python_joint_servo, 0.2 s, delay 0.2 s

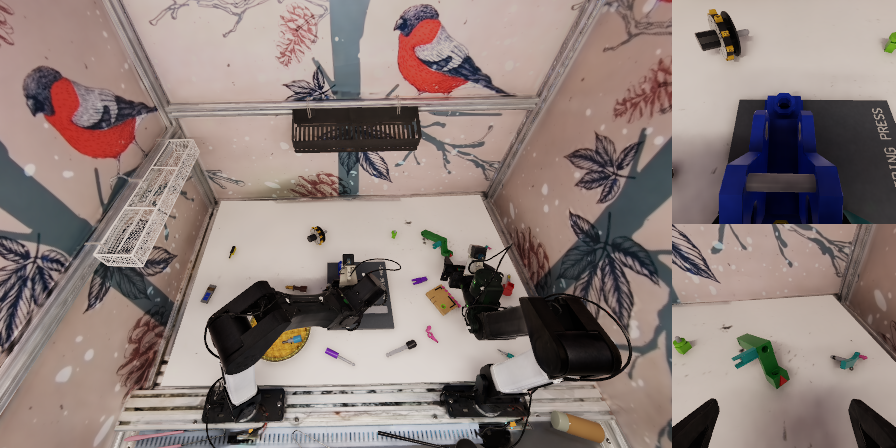R joints 0 87 13 58 7 2, 362 -327 106, 95 -13 -29, -14 -99 0, 89. L joints -57 103 54 -7 -41 -43, 313 34 77, 78 2 -63, 1 -100 -2, 41. Camera -119 63 883, 64 0 -77, -2 -100 -1
right.servo_j([-0.002, 1.523, 0.223, 1.020, 0.126, 0.041])
right.gripper.move(0.089)
left.servo_j([-0.993, 1.803, 0.948, -0.119, -0.723, -0.757])
left.gripper.move(0.041)

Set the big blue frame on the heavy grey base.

left.servo_j([-1.009, 1.794, 0.923, -0.141, -0.690, -0.765])
left.gripper.move(0.000)
